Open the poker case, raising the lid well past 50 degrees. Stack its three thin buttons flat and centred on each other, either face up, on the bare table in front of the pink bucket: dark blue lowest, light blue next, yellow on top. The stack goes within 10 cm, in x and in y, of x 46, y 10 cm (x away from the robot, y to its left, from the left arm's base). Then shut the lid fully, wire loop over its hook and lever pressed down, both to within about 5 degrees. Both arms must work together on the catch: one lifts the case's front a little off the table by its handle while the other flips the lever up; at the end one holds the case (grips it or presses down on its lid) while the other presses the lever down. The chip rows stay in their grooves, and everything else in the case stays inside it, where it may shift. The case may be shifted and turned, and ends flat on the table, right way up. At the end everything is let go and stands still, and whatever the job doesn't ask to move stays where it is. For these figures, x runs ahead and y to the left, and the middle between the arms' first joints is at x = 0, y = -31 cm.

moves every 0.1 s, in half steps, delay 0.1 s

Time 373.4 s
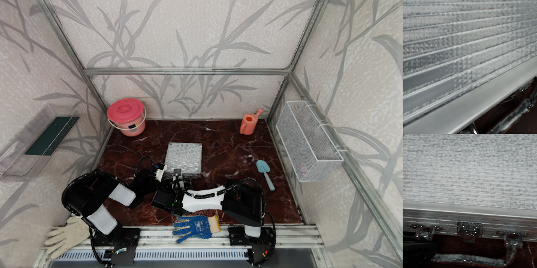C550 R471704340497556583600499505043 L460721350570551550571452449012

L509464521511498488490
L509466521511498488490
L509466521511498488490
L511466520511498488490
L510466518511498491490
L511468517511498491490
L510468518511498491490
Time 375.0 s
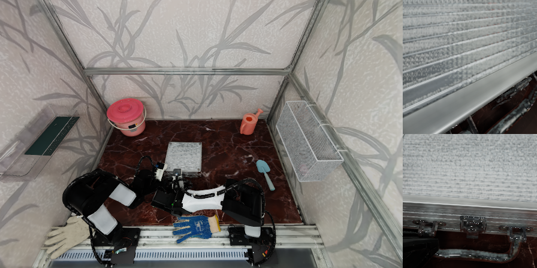C550 R471703340497556583600499505043 L461720352570548552571452449012

L505486506
L503488503
L503492500
L502494499
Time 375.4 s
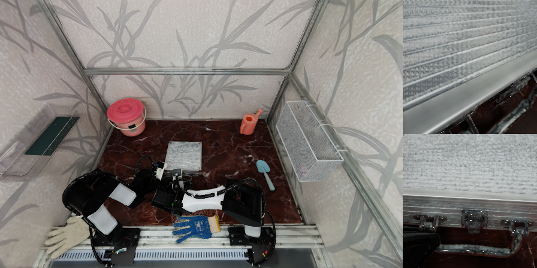C550 R471703340497556583600499505043 L461719353571547553571452449012

L502496499
hold
hold
hold
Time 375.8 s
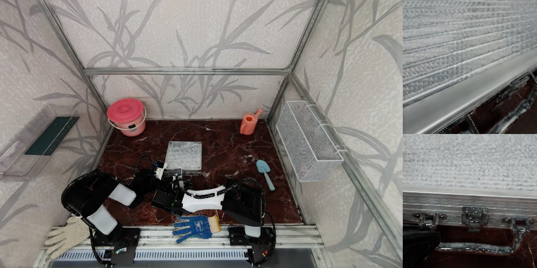C550 R471703340497556583600499505043 L461718353571546554571452448012

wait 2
R499520514503502500500
R500538528503504500500
R502554537503506500500
R505556537504506499500
R503546526
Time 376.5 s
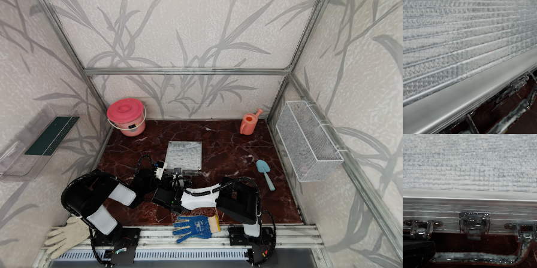C550 R471708345499556583600499502043 L461718353571546554571452448012

R500536523503502500500
R501528520
R504526520
R504524515
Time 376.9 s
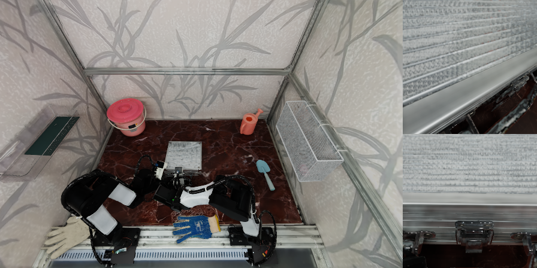C550 R471713349501555584600499500043 L461718353571546554571452448012

R504522512
R504524512
R506526511
R507528512
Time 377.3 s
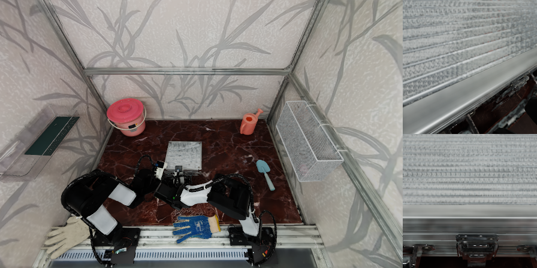C550 R471714351500554584600500500043 L461718353571546554571452448012

R508526509
R507522505
R506518501
R506516498
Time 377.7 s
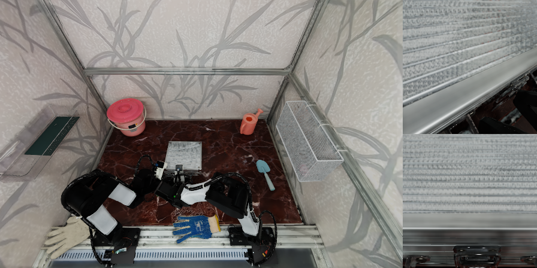C550 R471715353500554584600500500043 L461718353571546554571452448012

R507516497
R507516497
R507516497
R507514497
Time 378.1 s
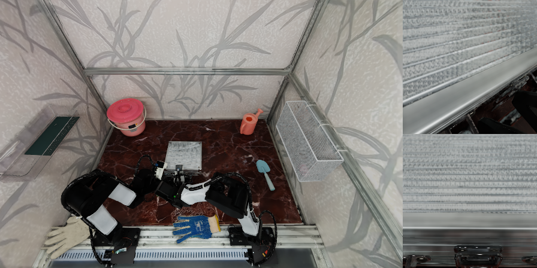C550 R471716353500554584600500500043 L461718353571546554571452448012

R504508499
hold
hold
hold
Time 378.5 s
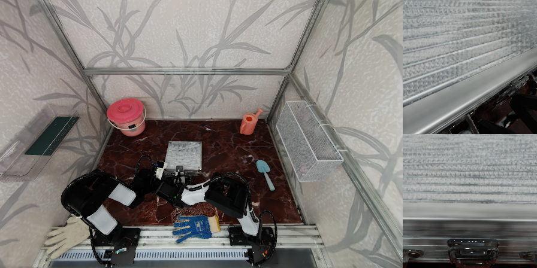C550 R471717353500555584600499500043 L461718353571546554571452448012

hold
R501502504
R501502507
R500502510
R500502510
R499502511
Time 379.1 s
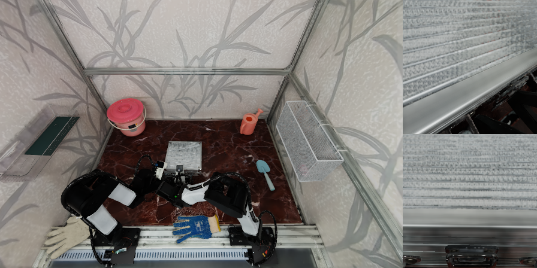C550 R472717354501555584600499500043 L461718353571546554571452448012

R499502511
R499502511
R497502513
R500500500
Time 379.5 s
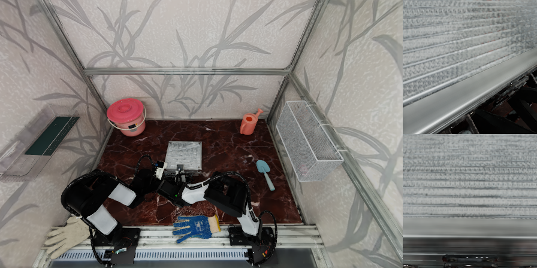C550 R472718355501554584600499500043 L461718353571546554571452448012

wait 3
R501500494
R501500489
R501500489500500500460
R502500490500500500460
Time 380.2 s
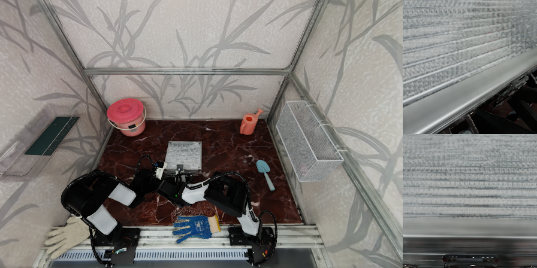C550 R472718355500554584600499500033 L461718353571546554571451449012

R503500495499500498478
R506500495500502497481
R506500495500502497481
R506500495499502496481
R506500495
R505498496
R505498496
R505498496
